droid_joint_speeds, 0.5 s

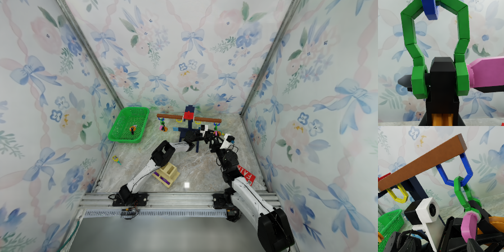R joints 18 45 14 34 3 27, 305 -213 255, 96 26 6, 26 -85 -46, 49. L joints -46 159 116 72 43 -19, 377 -249 192, -4 -93 37, -100 4 -1, 21. Camera -121 -56 898, 63 0 -78, 0 -100 0

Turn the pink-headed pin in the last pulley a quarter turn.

[0.17, 0.38, 0.11, 0.28, 0.42, -0.53, 0.54, 0.00, 0.00, 0.00, -0.01, 0.00, -0.01, 0.88]
